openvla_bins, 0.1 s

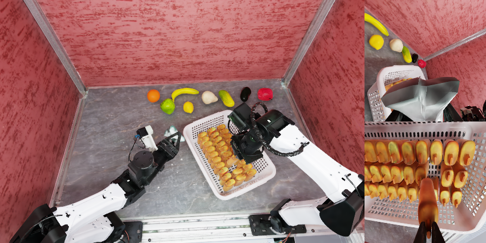R 202 121 762, -11 47 88, 43 82 -39, 5. L -26 56 767, 52 -66 54, 44 -34 -83, 41. Camera 890, -2 -56 -83

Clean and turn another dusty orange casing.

128 128 129 128 129 128 0 128 128 128 128 128 128 84
